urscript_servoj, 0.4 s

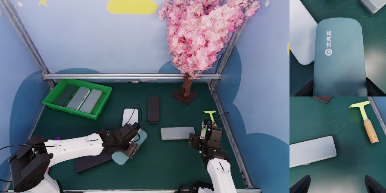R joints -11 49 26 -24 0 -2, 253 -357 101, 65 -14 -75, -20 -98 0, 92. L joints -56 94 59 -26 -9 -17, 234 0 81, 39 -29 -87, -61 -79 0, 75. Camera -132 -54 891, 65 -2 -76, -1 -100 2
servoj([-0.1898, 0.8560, 0.4499, -0.4198, -0.0061, -0.0265]) # right
rq_move(0) # right
servoj([-0.9838, 1.6420, 1.0232, -0.4572, -0.1587, -0.2914]) # left
rq_move(47) # left

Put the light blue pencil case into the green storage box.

servoj([-0.7696, 1.5601, 1.0351, -0.4319, -0.0759, -0.1264]) # left
rq_move(79) # left
